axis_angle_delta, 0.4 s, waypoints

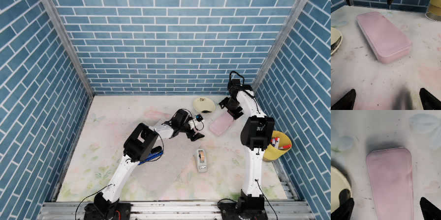R 512 -343 84, 19 -11 -98, -82 -56 -10, 93. L 428 -162 28, 19 -86 -47, -97 -24 3, 93. Camera -131 50 887, 64 0 -77, 0 -100 0

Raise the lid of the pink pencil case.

right position: 0.0 -0.6 -1.1; rotation: -0.46 0.55 0.70 8.6; gripper: 9.3
left position: -0.2 -0.3 1.5; rotation: -0.52 -0.63 -0.58 2.6; gripper: 9.3
